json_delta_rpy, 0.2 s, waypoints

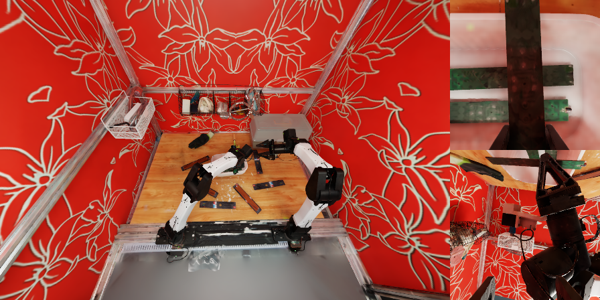R 393 -154 229, 17 93 -32, -98 12 -16, 54. L 393 -21 73, 44 4 -90, 11 -99 1, 30. Camera -106 68 851, 63 -3 -78, -3 -100 2

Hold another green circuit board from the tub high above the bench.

{"right": {"position": {"x": -4.9, "y": 4.0, "z": 1.7}, "rotation": {"roll": -0.2, "pitch": -2.0, "yaw": 0.5}}, "left": {"position": {"x": -0.4, "y": 0.7, "z": 10.0}, "rotation": {"roll": -0.1, "pitch": -0.1, "yaw": 0.0}, "grip": 0.20}}
